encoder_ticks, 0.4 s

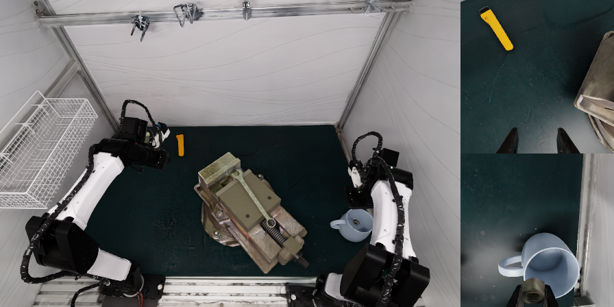R joints -23 79 71 -67 -1 -26, 262 -413 164, 25 -9 -96, 5 -99 10, 18. L joints -6 85 81 -53 8 11, 373 245 218, 52 -19 -83, -34 -94 0, 36. Camera -118 -63 870, 63 8 -78, 8 -100 -4
1790,2941,2851,1287,2037,1751,18,1975,3014,2969,1446,2134,2178,36

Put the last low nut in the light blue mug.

1697,2907,2781,1324,2030,1677,0,1975,3014,2969,1446,2134,2178,36
